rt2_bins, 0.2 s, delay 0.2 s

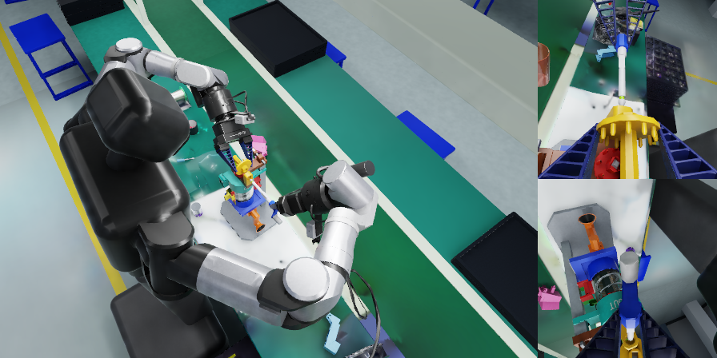R 298 -155 347, -34 48 -81, -93 -7 35, 19. L 287 -3 367, -12 -87 -47, -93 -7 35, 56. Camera 26 -536 1228, 29 45 -84, 83 -55 0

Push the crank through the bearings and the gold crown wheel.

0 128 128 128 128 128 128 247 128 128 126 128 128 128 154
